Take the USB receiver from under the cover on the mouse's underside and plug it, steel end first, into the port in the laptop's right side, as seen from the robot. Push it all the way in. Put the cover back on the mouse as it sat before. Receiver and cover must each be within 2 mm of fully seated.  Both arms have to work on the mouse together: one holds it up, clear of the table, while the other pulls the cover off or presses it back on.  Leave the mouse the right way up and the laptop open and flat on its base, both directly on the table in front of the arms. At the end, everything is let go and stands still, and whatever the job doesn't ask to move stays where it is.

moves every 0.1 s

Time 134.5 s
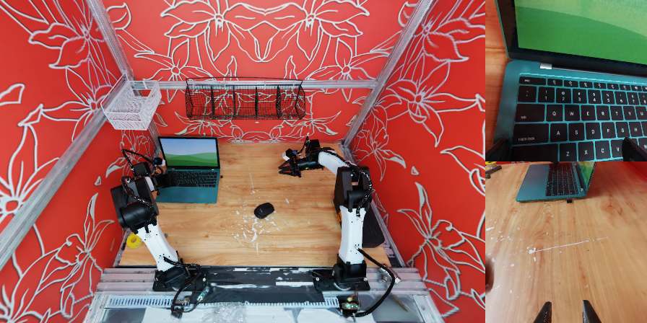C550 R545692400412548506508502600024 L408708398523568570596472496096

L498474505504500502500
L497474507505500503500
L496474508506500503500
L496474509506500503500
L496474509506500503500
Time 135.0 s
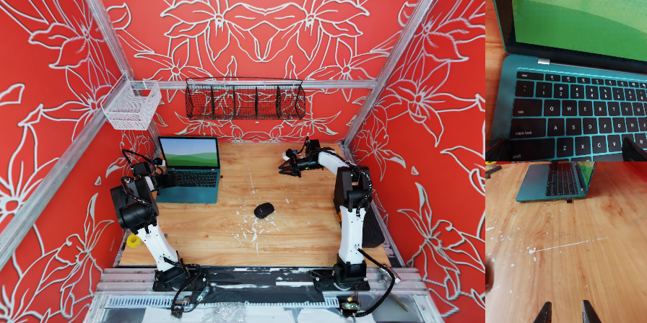C550 R545692400412548506508502600024 L408708397523569568596471497096

L496474509507500503500
L496474509507500504500
L495475510507500504500
L495479510507500504500
L496486508505500503500
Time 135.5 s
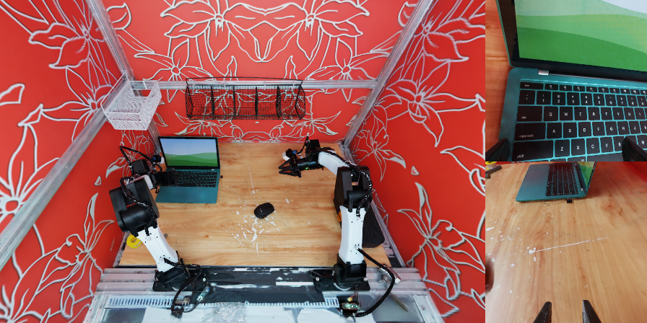C550 R545692400412548506508502600024 L408703398522567571596473496096

L497494505503500502500
L498498504
L498499503
L498499503
hold
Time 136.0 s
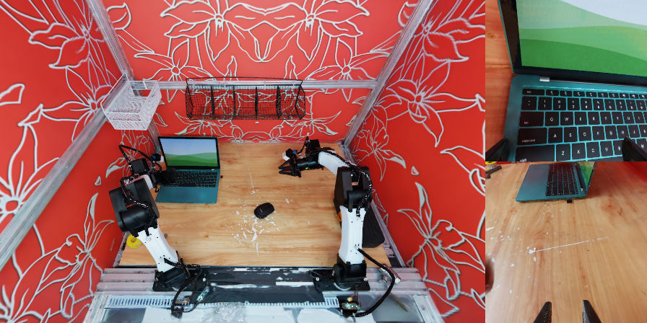C550 R545692400412548506508502600024 L407702399521566572596474495096

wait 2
L500503499
L500503499
L500503499
L500502499
L501503499
L501503499
L500502499
L501502499
L501502499
L499503500500498500500
L497504502
L495505503500496501500
L493507504500496501500
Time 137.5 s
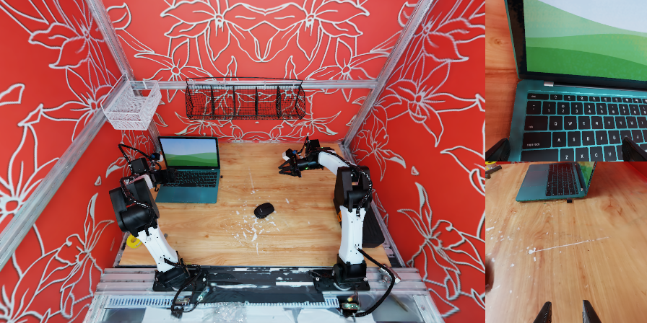C550 R545692400412548506508502600024 L406701400519565574597476497096

L493509504500495501500
L493510504500496501500
L493511504499495501500
L493512503499495501500
L493512504500495501500
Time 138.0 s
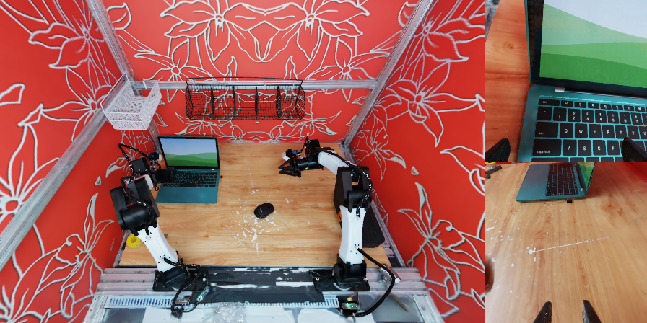C550 R545692400412548506508502600024 L404702402513564575598479501096

L494511503500496501500
L495513502499496500500
L497516501499497500500
L498516500498497500500
L500517499
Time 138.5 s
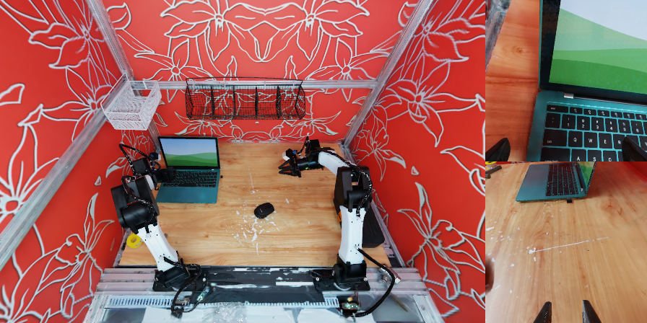C550 R545692400412548506508502600024 L402703404509563577598481504096

L501518497
L501517496
L501520495498499498500
L501520495
L502519496
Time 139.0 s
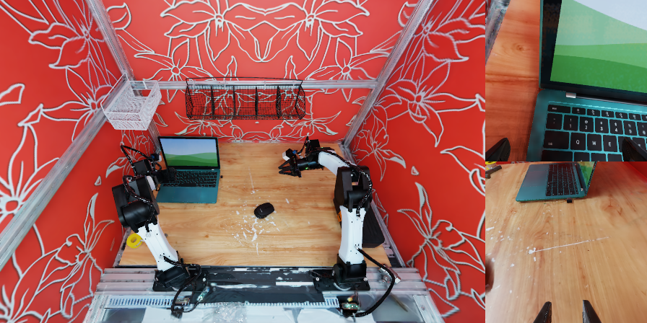C550 R545692400412548506508502600024 L402706404509563577598481505096

L502519496
L501519496
L502517496
L502519495498500498500
L502519495498500498500
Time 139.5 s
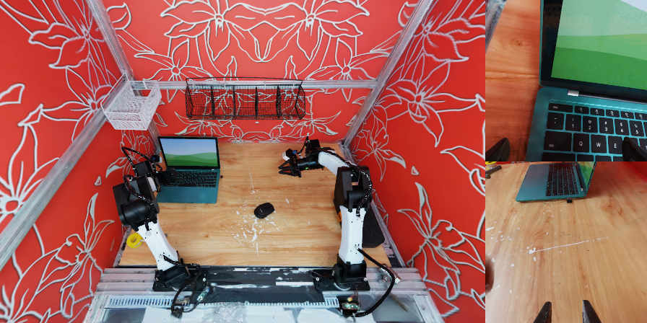C550 R545692400412548506508502600024 L402708404508563577598481505096

L502518495
L502517495497500498500
L502516495
L502514495
L502513495
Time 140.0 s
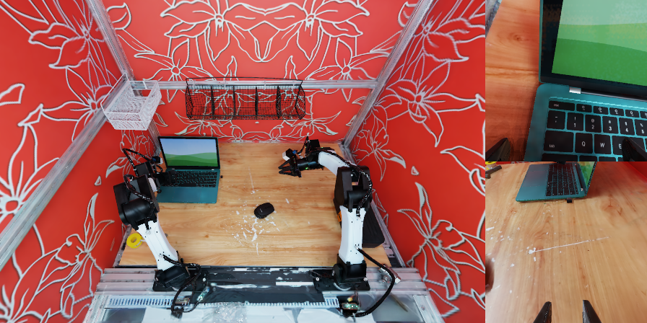C550 R545692400412548506508502600024 L402710404509564577598481505096

L502512495
L502512495
L502512495
L502511495
L502507497
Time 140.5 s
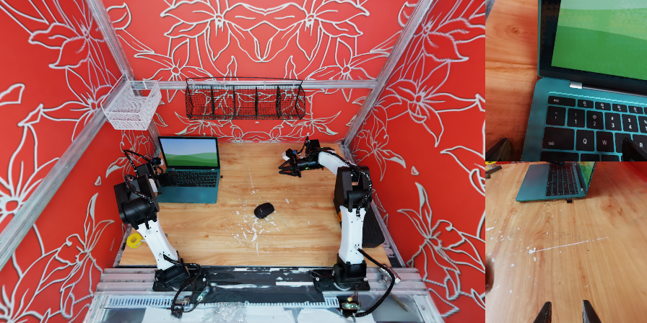C550 R545692400412548506508502600024 L402712404509564576598481505096

L501503498
L501504498
L501503498
L501503498
L501503498
L501503498
L501503498
L502503498
L502503498
L501503498
L501503498
L501503498
L502503498
L502503498
L502503498
L500500500500500500500
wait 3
L502500500
L504500500
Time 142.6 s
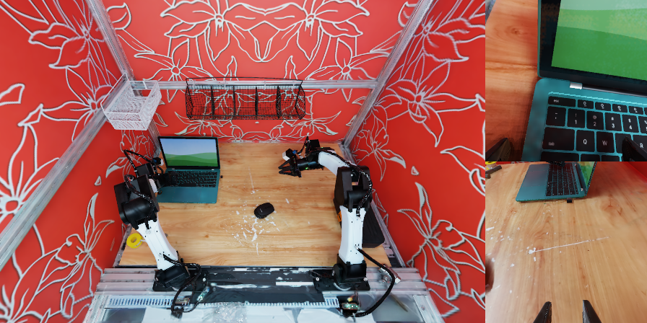C550 R545692400412548506508502600024 L402712404509564576598481505096

L506499500
L510499499
L514499499
L519499498
L525498498
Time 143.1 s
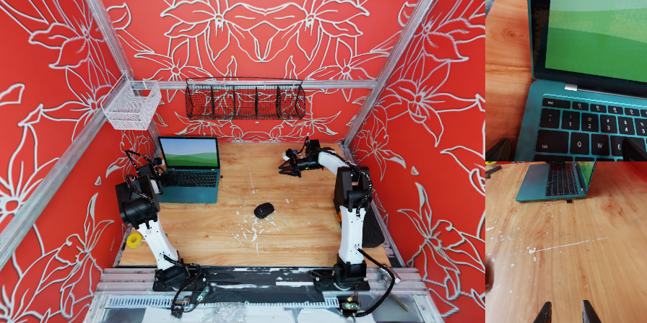C550 R545692400412548506508502600024 L404712404508562578598481505096

L528498497
L529498496
L535497496498501498500
L541496495497502496500
L545496496498503495500
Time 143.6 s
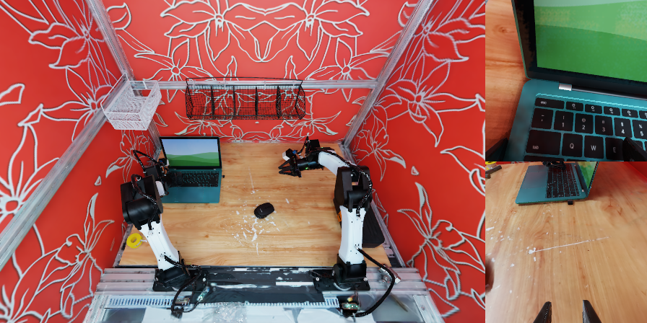C550 R545692400412548506508502600024 L409713404502563578599485509097

L547495497498504495500
L548495497498505495500
L549495497498505495500
L548495497499506494500
L542495497499506494500
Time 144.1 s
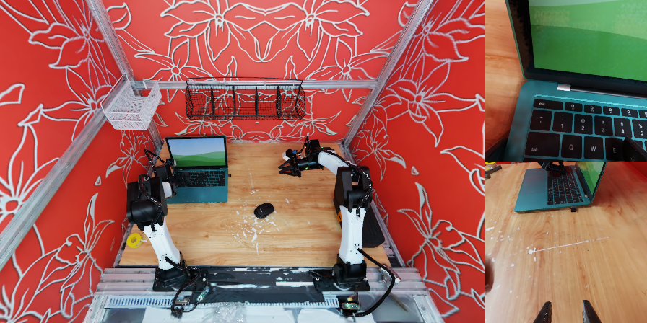C550 R545692400412548506508502600024 L417713403501563577598486510097

L539495498499506494500
L537496497499506495500
L539496497499507494500
L541495497499508494500
L538495497499508494500
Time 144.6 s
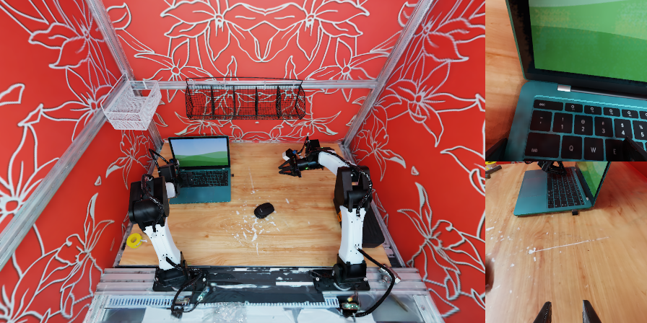C550 R545692400412548506508502600024 L421713403499563577598487512097

L538496497498508494500
L539496497498508494500
L539496496498508494500
L537495496499509493500
L533496496499508493500
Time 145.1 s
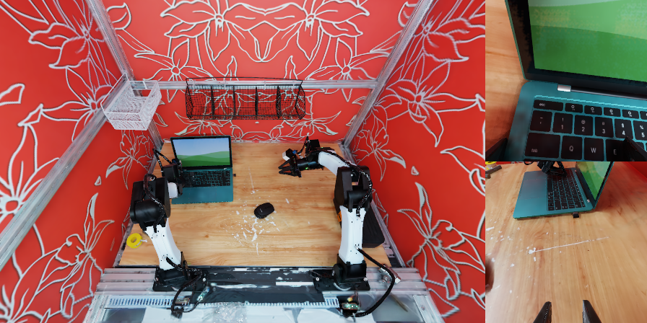C550 R545692400412548506508502600024 L423713403498564577598487513097

L531496497499508493500
L531495497499508493500
L531495497499509494500
L531496497499509494500
L531496497499509494500
L531496496499509494500
L534496497499509494500
L536496498499509494500
L542496500498509494500
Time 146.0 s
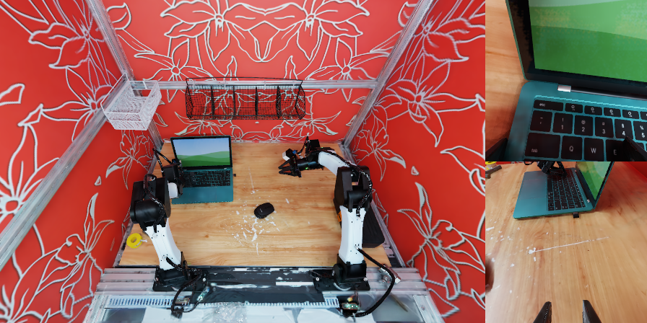C550 R545692400412548506508502600024 L423713403498563577598487513097

L547495502498509493500
L552495503499509493500
L551495504499509493500
L548495504499509492500
L543495504499509493500
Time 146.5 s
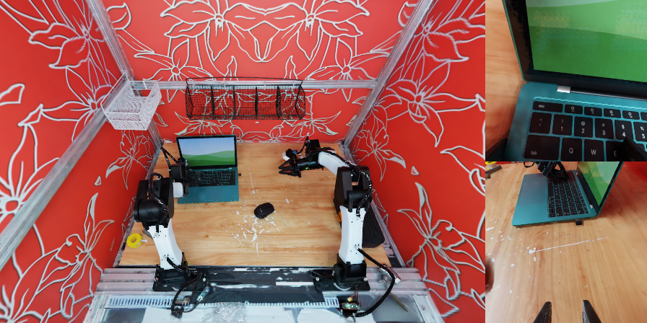C550 R545692400412548506508502600024 L430713404498564577598488512097

L538495504499508493500
L538495504499508493500
L540495505500509494500
L541495505500509494500
L540495505500509494500
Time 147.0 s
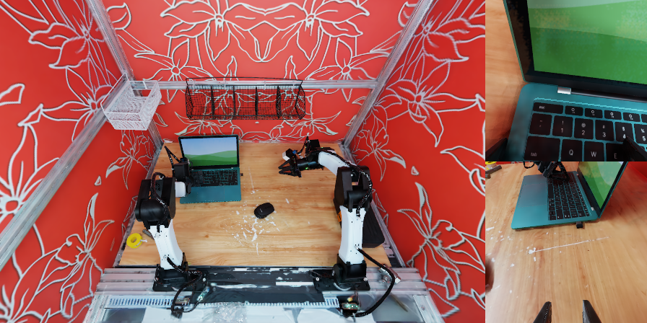C550 R545692400412548506508502600024 L433713405498564576598487513097

L537495505500509494500
L533495505500509494500
L531495504500509494500
L531495504500509494500
L531495504500509494500
L531495504500509494500
L531495504501509494500
L531495504501509494500
R490504504500499500495 L531495504501509494500
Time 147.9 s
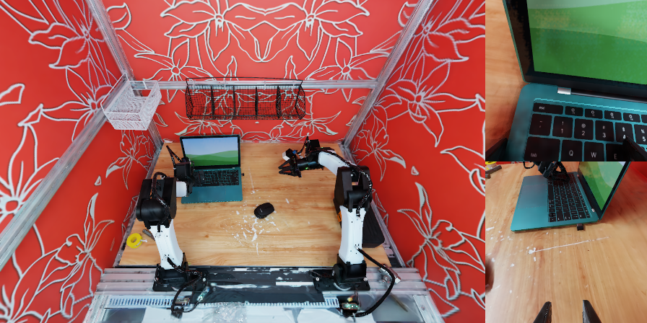C550 R545692400412548506508502600023 L435713405498565576598487513097

R481508508500498501495 L531495504501509494500
R470513514500497501492 L531495504501509494500
R460517516501496502492 L531495504501509494500
R457518517501496502493 L531495504501509494500
R458517517501496503494 L531495504501509494500
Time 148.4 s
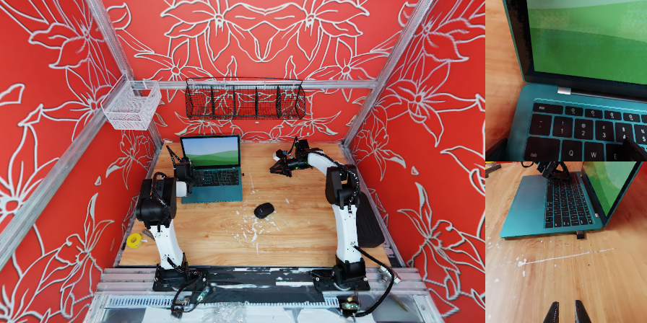C550 R533698404412547501503503600010 L435713405498565576598487513097

R459516520501497503495 L531495504501509494500
R463514519501497503495 L531495504501509494500
R465514513501498503500 L531495504501509494500
R468513508 L531495504501509494500
R475510505 L531495504501509494500
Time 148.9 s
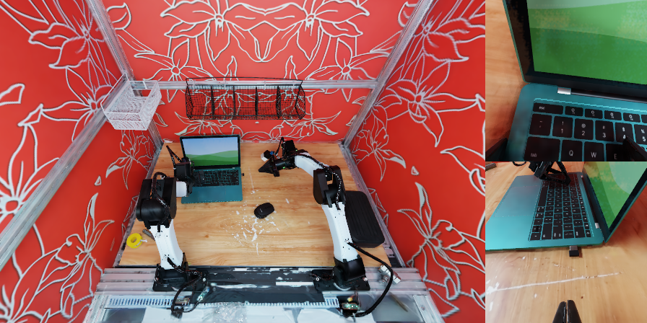C550 R520704408411545498499503600000 L435713405498565576598487513097

R478508505 L531495504501509494500
R481507506 L531495504501509494500
R483507506 L531495504501509494500
R485508506 L531495504501509494500
R487508505 L531495504501509494500
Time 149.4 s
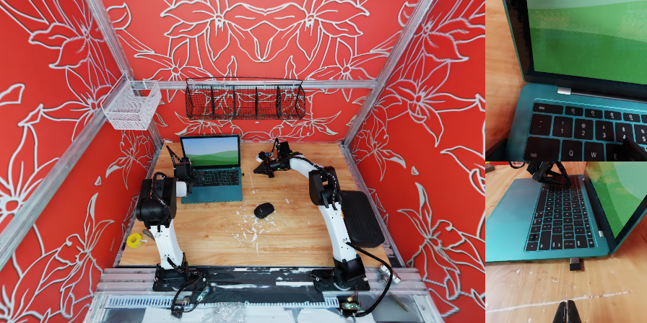C550 R514706408410544497499503600000 L435713405498565576598487513097

R488509505 L531495504501509494500
R488508506 L531495504501509494500
R488508505 L531495504501509494500
R489508505 L531495504501509494500
R491506505 L531495504501509494500
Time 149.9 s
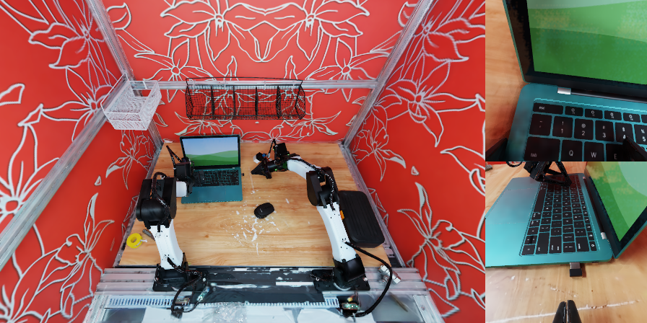C550 R511708408410544497499504600000 L435713405498565576598487513097

R494504505 L531495504501509494500
R495503506 L531495504501509494500
R496503505 L531495504501509494500
R496503505 L531495504501509494500
R497503504 L531495504501509494500
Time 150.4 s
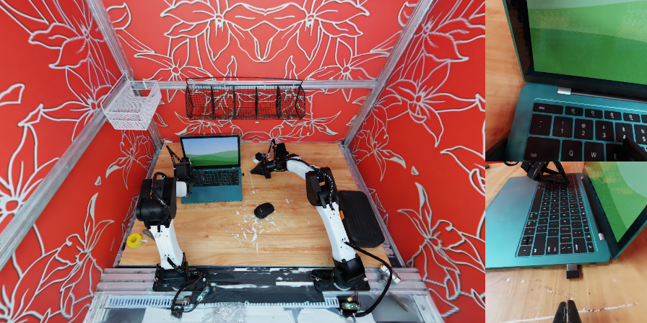C550 R510709409410544499500502600000 L435713405498565576598487513097

R497503502 L531495504501509494500
R498501501 L531495504501509494500
L531495504501509494500
L531495504501509494500
L531495504501509494500
